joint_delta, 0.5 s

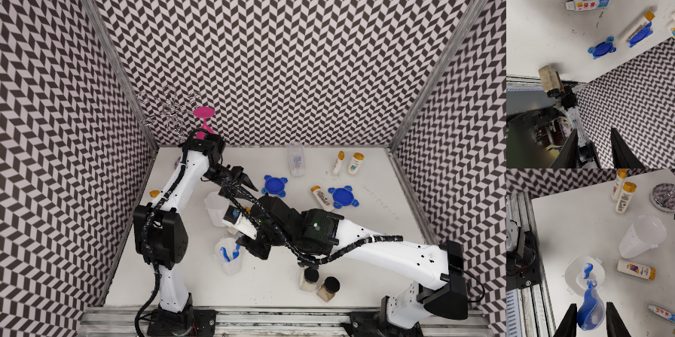R joints 68 94 90 -41 -1 -4, 168 119 250, 24 66 -71, 95 -31 3, 24. L joints -13 107 103 -83 52 -66, 319 96 229, -15 -77 -62, 82 -45 35, 32. Camera -112 75 887, 63 2 -78, 1 -100 -2

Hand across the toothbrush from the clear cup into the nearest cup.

R517567589457510531490 L501501500499503501501
